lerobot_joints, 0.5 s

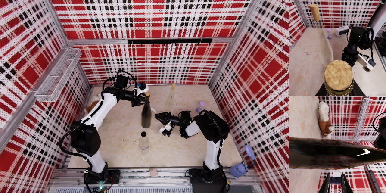R joints 22 115 35 81 -52 -89, 331 -28 139, 28 96 0, -1 0 100, 19. L joints -18 100 93 -43 56 45, 355 38 290, 6 -90 -43, -100 -7 1, 30. Camera -120 49 898, 64 0 -77, 0 -100 -1
{"right_j1.pos": 22.1, "right_j2.pos": 114.9, "right_j3.pos": 34.8, "right_j4.pos": 80.9, "right_j5.pos": -52.0, "right_j6.pos": -89.5, "right_grip.pos": 20, "left_j1.pos": -18.4, "left_j2.pos": 99.8, "left_j3.pos": 92.7, "left_j4.pos": -43.4, "left_j5.pos": 56.5, "left_j6.pos": 45.1, "left_grip.pos": 31}

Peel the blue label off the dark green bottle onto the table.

{"right_j1.pos": 18.6, "right_j2.pos": 115.5, "right_j3.pos": 33.2, "right_j4.pos": 82.7, "right_j5.pos": -58.6, "right_j6.pos": -88.8, "right_grip.pos": 14, "left_j1.pos": -18.4, "left_j2.pos": 99.8, "left_j3.pos": 92.7, "left_j4.pos": -43.2, "left_j5.pos": 56.3, "left_j6.pos": 44.8, "left_grip.pos": 0}
